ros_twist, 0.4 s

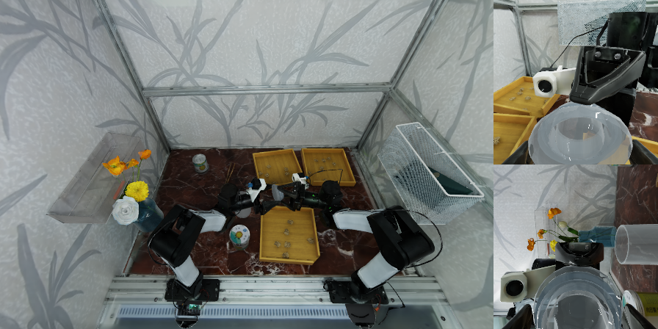R 303 -31 198, 21 98 0, 0 0 -100, 73. L 301 -6 196, 26 -97 -1, -97 -26 1, 73. Camera -125 69 888, 64 4 -76, 2 -100 -3

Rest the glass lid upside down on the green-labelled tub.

right_twist: {linear: {x: 0.000, y: 0.000, z: 0.000}, angular: {x: 0.00, y: 0.00, z: 0.00}}
right_gripper: {position: 0.068}
left_twist: {linear: {x: 0.000, y: 0.000, z: 0.000}, angular: {x: 0.00, y: 0.00, z: 0.00}}
left_gripper: {position: 0.093}
